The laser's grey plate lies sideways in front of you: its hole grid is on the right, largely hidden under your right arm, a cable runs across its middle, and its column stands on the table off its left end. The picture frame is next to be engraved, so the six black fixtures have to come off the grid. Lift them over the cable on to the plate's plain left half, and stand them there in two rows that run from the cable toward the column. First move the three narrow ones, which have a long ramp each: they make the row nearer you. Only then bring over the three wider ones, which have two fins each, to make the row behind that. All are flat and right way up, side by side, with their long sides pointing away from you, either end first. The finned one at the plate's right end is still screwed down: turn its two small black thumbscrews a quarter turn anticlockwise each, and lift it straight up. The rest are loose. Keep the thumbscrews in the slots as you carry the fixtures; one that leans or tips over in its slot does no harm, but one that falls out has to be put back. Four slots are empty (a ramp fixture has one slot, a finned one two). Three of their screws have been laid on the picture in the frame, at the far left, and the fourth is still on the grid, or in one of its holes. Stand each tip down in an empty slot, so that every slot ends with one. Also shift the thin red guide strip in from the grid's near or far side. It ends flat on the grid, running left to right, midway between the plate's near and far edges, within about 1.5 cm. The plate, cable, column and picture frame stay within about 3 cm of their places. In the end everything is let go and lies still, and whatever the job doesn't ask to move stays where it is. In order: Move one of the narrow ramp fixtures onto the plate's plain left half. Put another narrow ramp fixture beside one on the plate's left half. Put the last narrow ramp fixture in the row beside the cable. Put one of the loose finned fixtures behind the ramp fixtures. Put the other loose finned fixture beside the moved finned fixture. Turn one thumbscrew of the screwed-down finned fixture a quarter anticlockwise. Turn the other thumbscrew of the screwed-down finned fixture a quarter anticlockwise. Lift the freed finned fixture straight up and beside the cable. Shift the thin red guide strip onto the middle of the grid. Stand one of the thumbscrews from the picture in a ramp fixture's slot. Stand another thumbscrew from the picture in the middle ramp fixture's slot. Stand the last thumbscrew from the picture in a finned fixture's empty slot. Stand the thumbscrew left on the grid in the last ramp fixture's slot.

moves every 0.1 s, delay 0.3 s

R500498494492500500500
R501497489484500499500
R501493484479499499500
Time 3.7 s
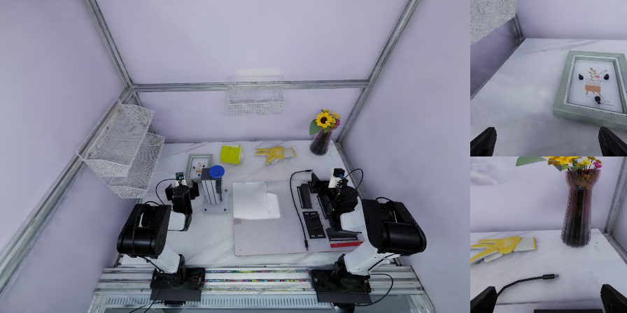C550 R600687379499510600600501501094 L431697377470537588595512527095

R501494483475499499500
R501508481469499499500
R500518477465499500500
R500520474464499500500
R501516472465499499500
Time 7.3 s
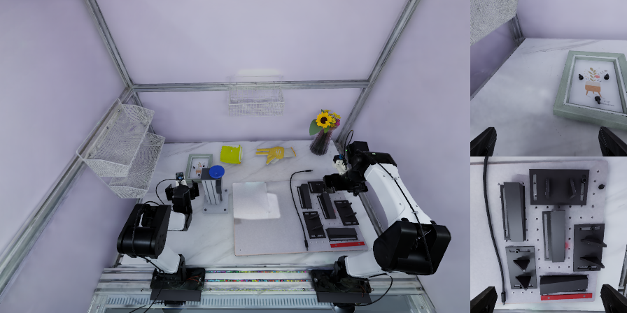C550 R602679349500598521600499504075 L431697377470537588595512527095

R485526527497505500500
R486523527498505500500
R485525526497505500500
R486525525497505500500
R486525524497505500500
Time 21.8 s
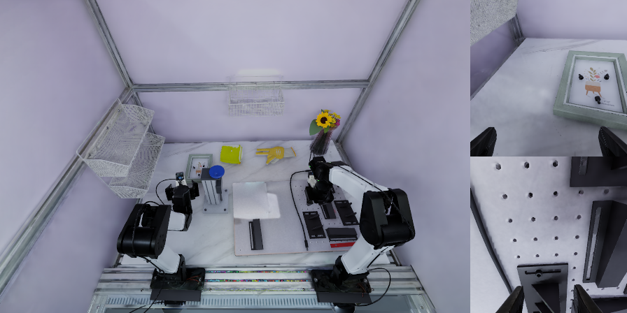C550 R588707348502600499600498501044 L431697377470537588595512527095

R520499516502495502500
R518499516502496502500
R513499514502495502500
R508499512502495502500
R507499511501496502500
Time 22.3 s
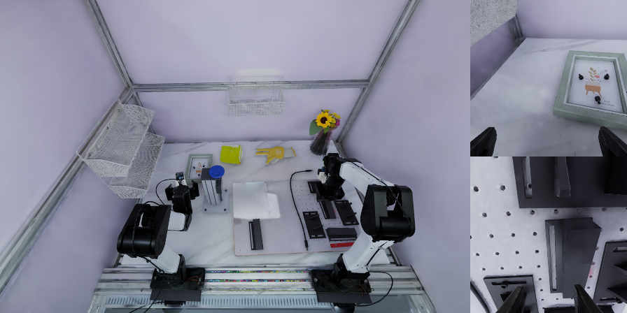C550 R600707353502600499600498501044 L431697377470537588595512527095

R506499510501497502500
R506499510501497502500
R506499508501497502500
R506499508501497502500
R504499508501497502500
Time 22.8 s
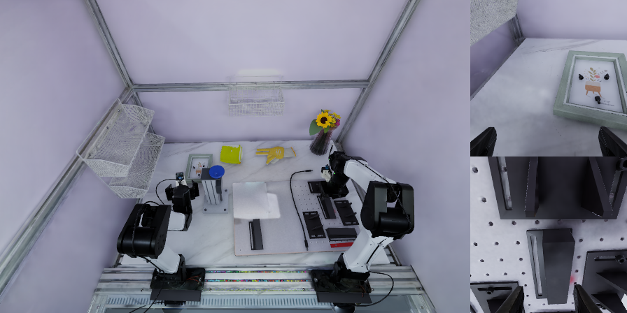C550 R605708355502600500600498503044 L431697377470537588595512527095

R501499507501497502500
R498499506501498502500
R497499505501498502500
R497499505501498502500
R497499505
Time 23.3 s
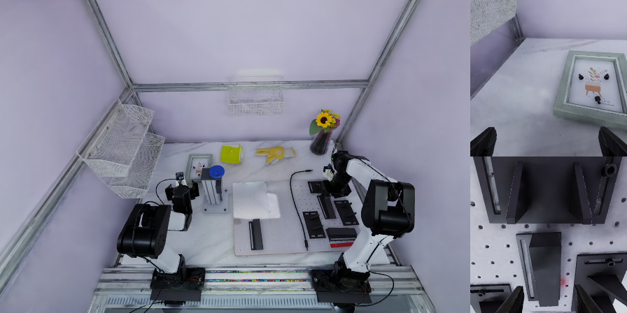C550 R607708356502600500600498504044 L431697377470537588595512527095

R497499505
R498500503
R498500501
hold
hold
hold
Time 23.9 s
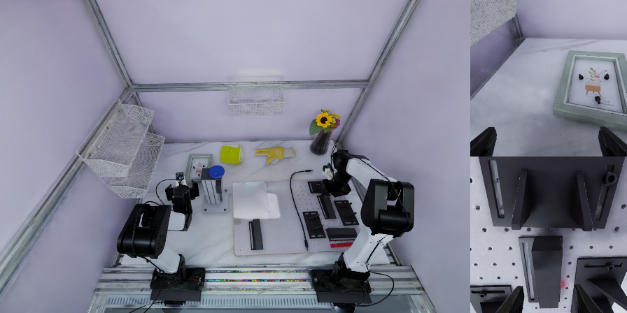C550 R607707357501600501600499505044 L431697377470537588595512527095

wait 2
R500505499
R501510498
R501511498
R500514497
R500514497
R501515498
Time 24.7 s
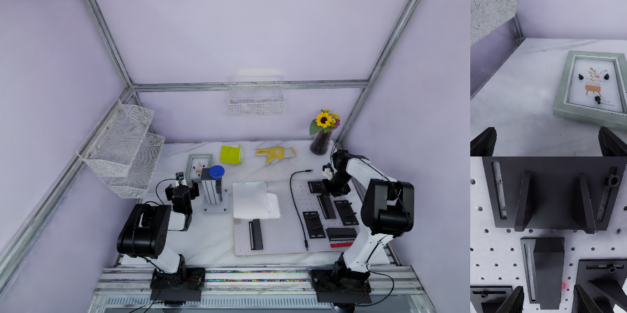C550 R607708358500600502600500506044 L431697377470537588595512527095

R501513498
R500513498
R500513498
R500513498
R500511498
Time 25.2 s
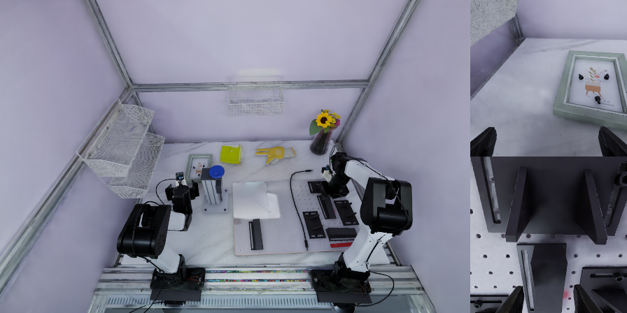C550 R607712357500600501600500506044 L431697377470537588595512527095

R500507497
R500505497
R500505497
R500503497
R501502499
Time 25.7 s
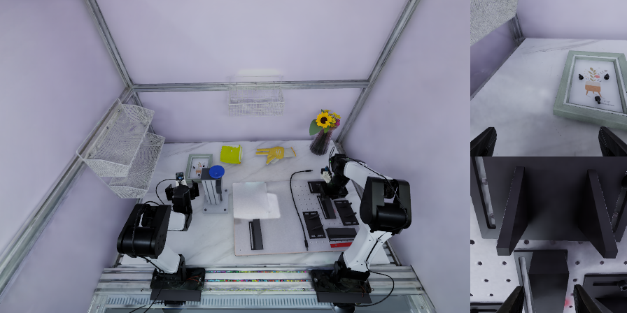C550 R607714358500600501600500506044 L431697377470537588595512527095

hold
hold
hold
R500500499500499500475
R500500499500499500475
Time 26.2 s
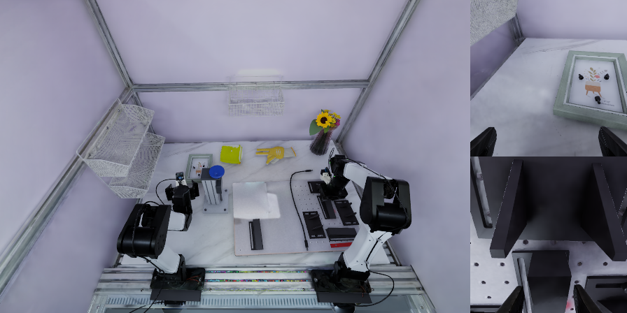C550 R607715357500600501600500506044 L431697377470537588595512527095

R500500499500499500487
R500500499499500500491
R500500499499500500491
R500499499500500500491
R500498499
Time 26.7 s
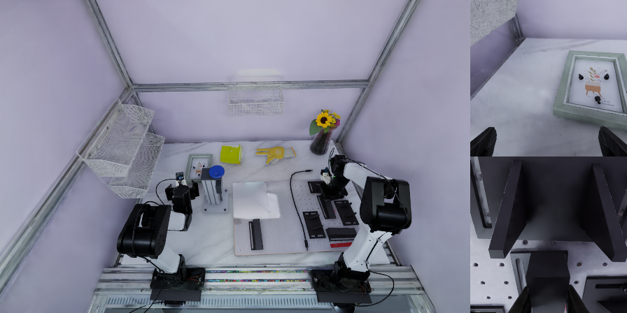C550 R607715357500600501600500506029 L431697377470537588595512527095

R500496499
R500492499
R500488499
R500472500
R500456500
R499444502
R497439501
R485449492
R473460485
R462476479
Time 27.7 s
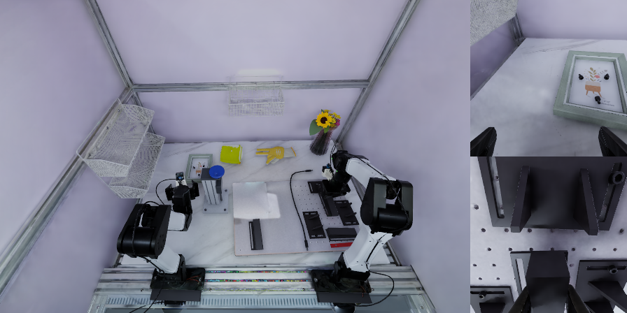C550 R607706358500600500600500506029 L431697377470537588595512527095

R457485479
R458492478
R460495479500504500490
R460495481502505500490
R460495483503505500490
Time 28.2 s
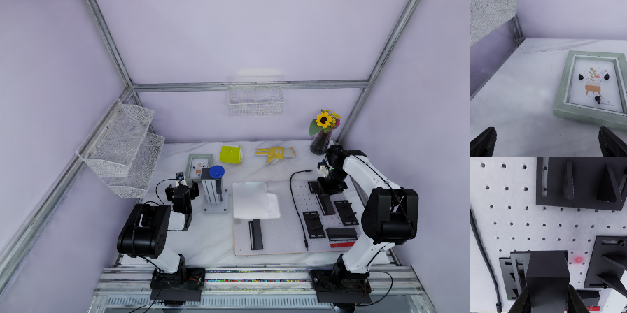C550 R596697353500600500600500510029 L431697377470537588595512527095

R459495483504505500490
R459495486504506500490
R459495487504506500490
R459496487504506500490
R459496486505506501490
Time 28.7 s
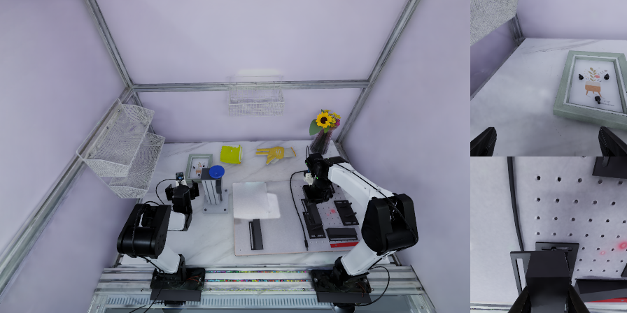C550 R579698344501600497599500511029 L431697377470537588595512527095

R459496485505506501490
R459495486505506501490
R458495487505507501490
R459496487504507501490
R458499487504507501490
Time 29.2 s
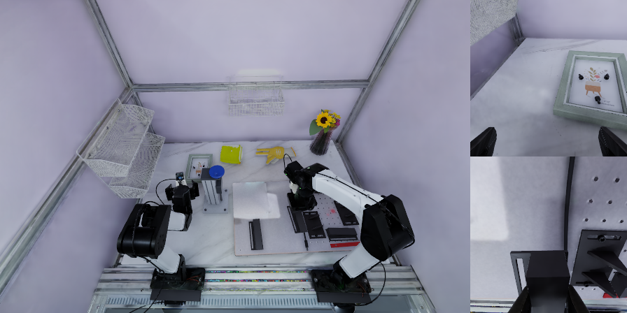C550 R562700337502600497599499511029 L431697377470537588595512527095

R457501488503506501490
R460502491503506501490
R465509495503506502490
R471514498504506502490
R478513500503505502490
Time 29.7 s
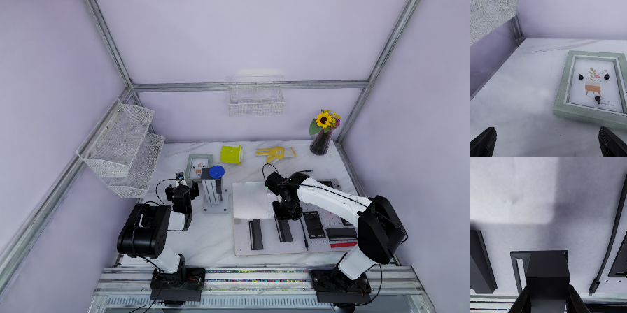C550 R547701328502600498599498510029 L431697377470537588595512527095

R485517501503504501490
R492517502502503501490
R495517502502503501490
R495515503502502501490
R494512503502502501490
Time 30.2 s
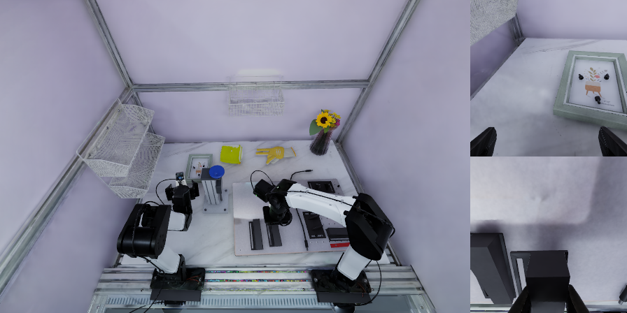C550 R538707326501600499600499507029 L431697377470537588595512527095

R494509503
R495508503
R496508502
R496509501
R497508501
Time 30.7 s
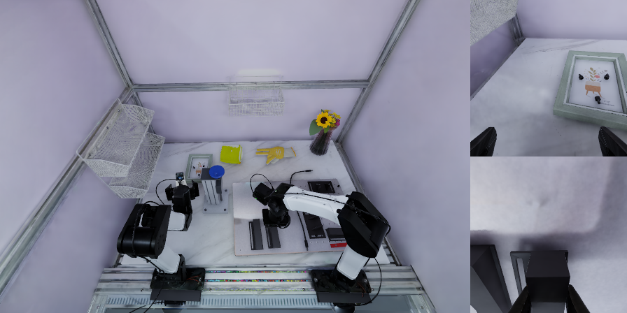C550 R538713326501600499600499506029 L431697377470537588595512527095

R497505501
R496502501
R496501501
R496501501
R496501502
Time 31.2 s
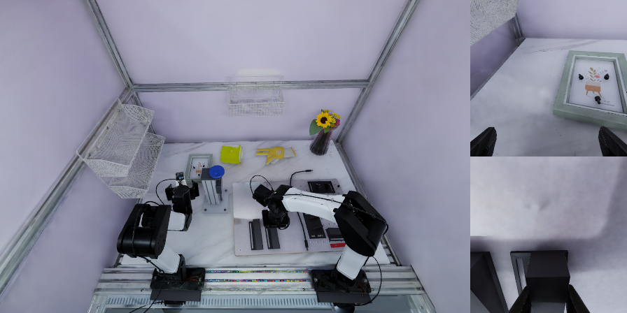C550 R538715326501600499600499505029 L431697377470537588595512527095

R497501501
R498501501
R498501501
R498501501
R498501501
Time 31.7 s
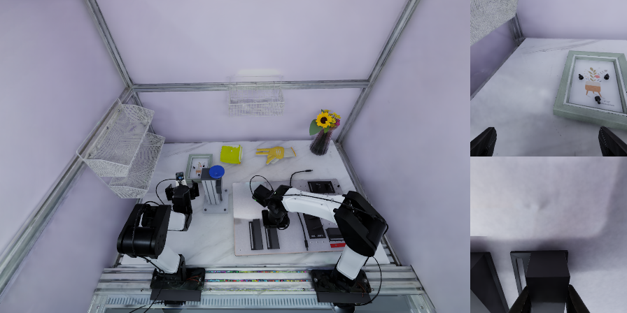C550 R538715326501600500600499504029 L431697377470537588595512527095

R498501501
R498501501501499500517
R498501501501499500517
R499500501500499500512
R503497500
R504496500
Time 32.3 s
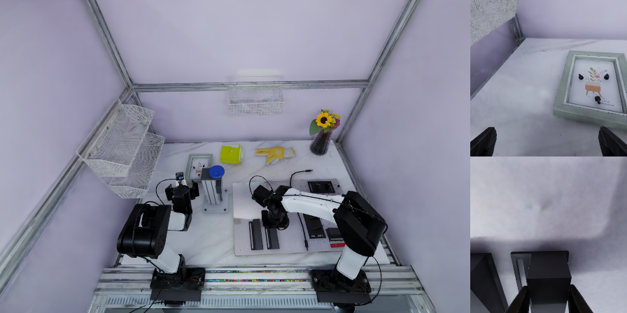C550 R536716327501600501600499505044 L431697377470537588595512527095

R504496500
R504480500
R503465500
R507458500501496501500
R513457499501493502500
R527469496500486500500
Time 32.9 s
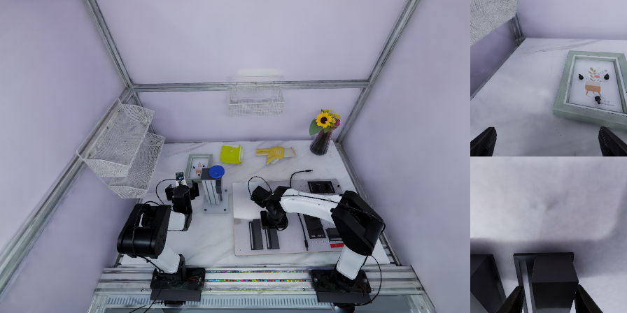C550 R537715326502600500600498505044 L431697377470537588595512527095

R534479495499480499500
R538488494499475499500
R541493491499472499500
R541495491499470499500
R540494493500469500500
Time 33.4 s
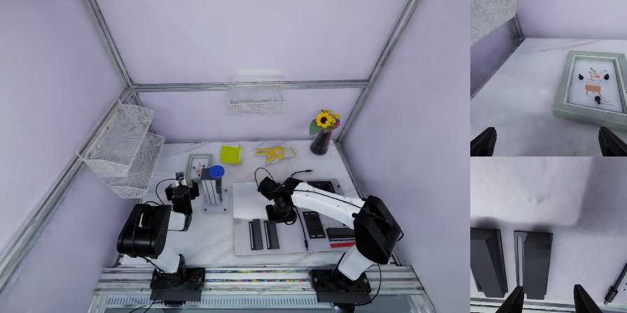C550 R543703328500600502599500517044 L431697377470537588595512527095

R539494493500469500500
R538495493500468500500
R538495493500468500500
R538496493500467500500
R538496492500467500500
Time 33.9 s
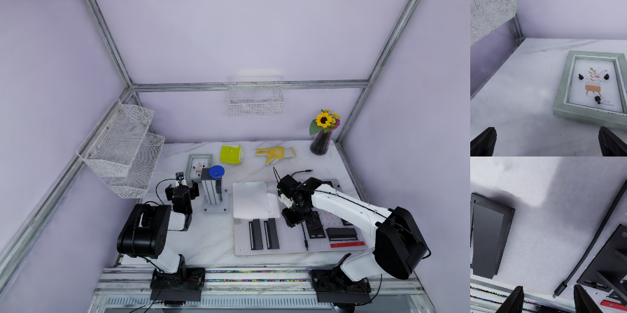C550 R560701326500600501587500550044 L431697377470537588595512527095

R538496492499467500500
R538497491499467500500
R538497491499466500500
R537497490499466500500
R536497490499465500500
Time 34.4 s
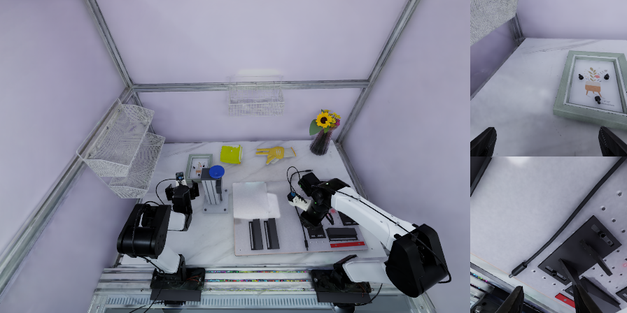C550 R576699326499600501566500575044 L431697377470537588595512527095

R535497490499465500500
R535498490498465500500
R534498489498465500500
R534498489498465501500
R530503490499467501500
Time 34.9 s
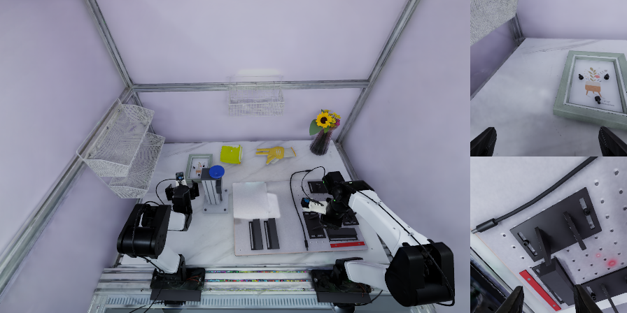C550 R592697325499600501537499593044 L431697377470537588595512527095

R524508491499470501500
R512508493499477501500
R505513496500484501500
R502515498500490501500
R501518497500494501500
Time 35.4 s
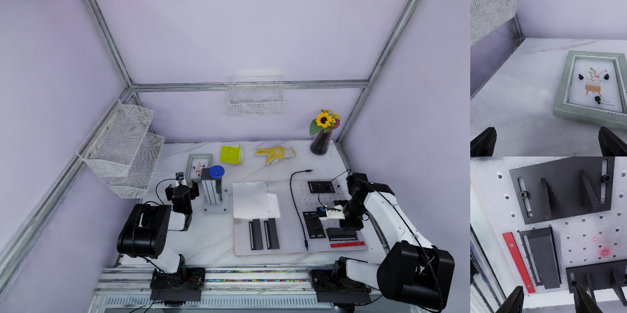C550 R604698323498600499506501600044 L431697377470537588595512527095

R501516499500496501500
R500514499500497501500
R500510500
R500510499
R499511498
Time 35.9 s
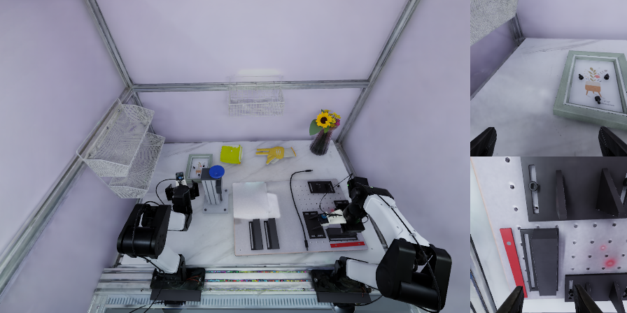C550 R604703323498600499498501600044 L431697377470537588595512527095

R499513497
R498512497
R499508498
R499505498
R499504497
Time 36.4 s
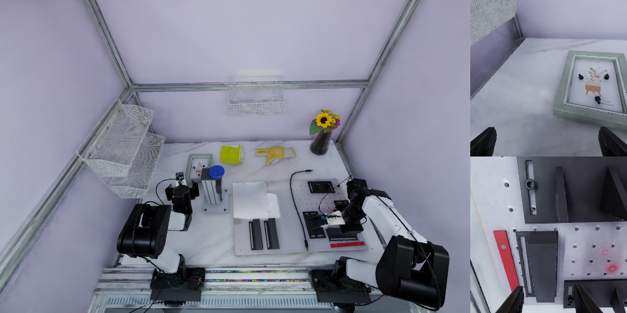C550 R605706323499600500496500600044 L431697377470537588595512527095

R498504496
R498504496
R498503496
R498502497
R498501498
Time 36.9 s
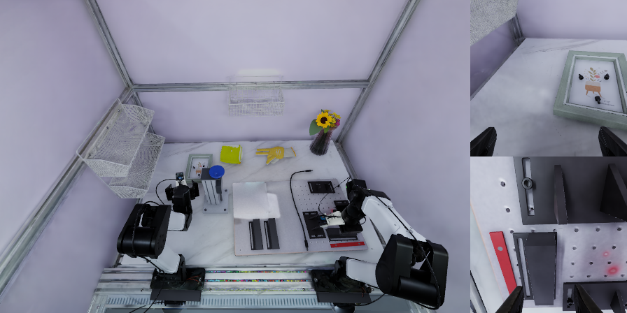C550 R605707323499600500496500600044 L431697377470537588595512527095

hold
hold
hold
hold
hold
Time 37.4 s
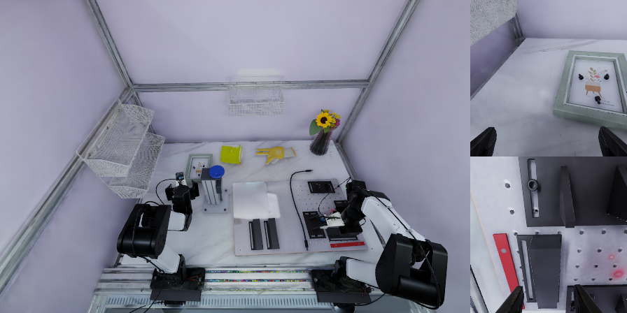C550 R604708322498600499496501600044 L431697377470537588595512527095

hold
R501505498
R501511496500498500500
R502510497
R502509500
R502508504
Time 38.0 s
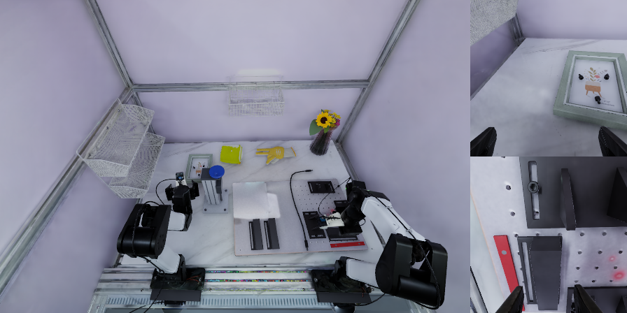C550 R604709322497600498496501600044 L431697377470537588595512527095

R501510504
R501509504
R501509504
R501509504
R501509503
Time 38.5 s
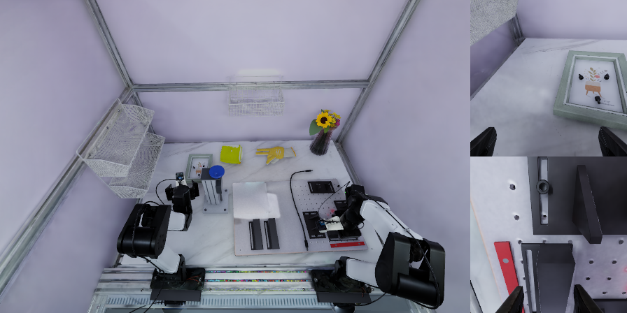C550 R604713320497600498495502600044 L431697377470537588595512527095

R501506503
R501503504
R501501504
R500501503
R500501502
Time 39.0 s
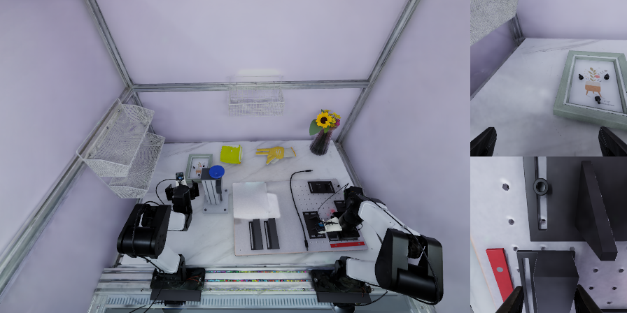C550 R604716320497600498495501600044 L431697377470537588595512527095

hold
hold
hold
hold
hold
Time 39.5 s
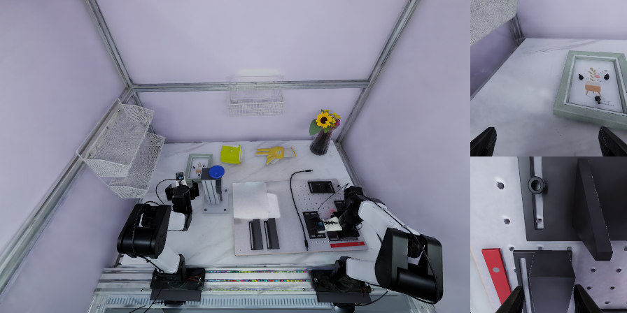C550 R605716321497600499495501600044 L431697377470537588595512527095

R500500500500501500475
R500500500500501500475
R500500500500501500487
R500500500500500500491
R501500500500500500491
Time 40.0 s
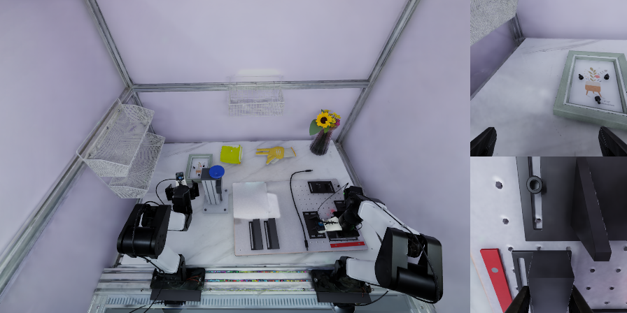C550 R605716321497600499495501600029 L431697377470537588595512527095

R501500500500500500491
R500498500
R500496500
R500492500
R500488500
R500472500
R500457501
R500448501501501500490
R497447497
R491458492497506501490
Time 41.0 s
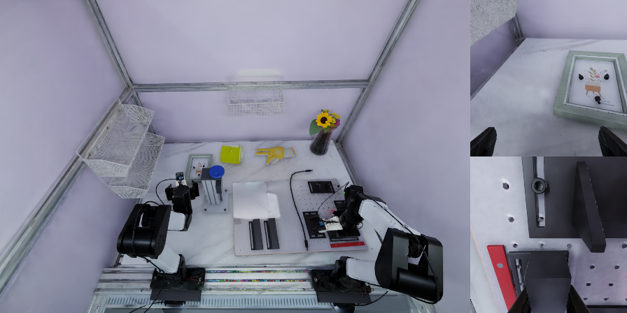C550 R605711322497600499495501600029 L431697377470537588595512527095

R485468491497511501490
R477480492497518501490
R473487495498523501490
R472491498499528500490
R473491502501531500490
